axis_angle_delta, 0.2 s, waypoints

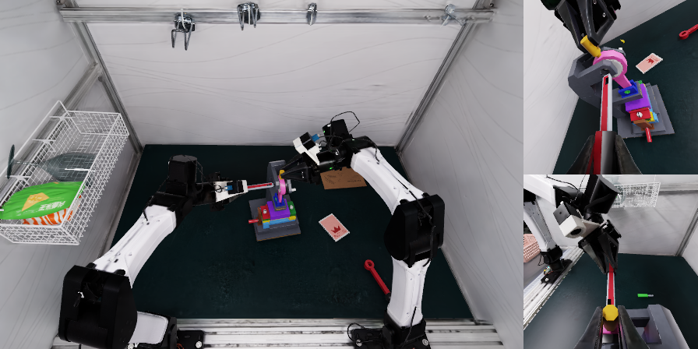R 380 -19 282, -18 97 -19, 98 18 -2, 14. L 353 107 241, 42 -81 -40, -81 -14 -56, 22. Camera -121 56 877, 64 -1 -77, -1 -100 1

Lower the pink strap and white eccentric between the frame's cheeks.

right position: 0.0 0.0 0.0; rotation: -0.20 0.97 -0.16 0.1; gripper: 0.0
left position: 0.0 0.0 0.4; rotation: -0.12 -0.74 0.66 1.1; gripper: 0.9
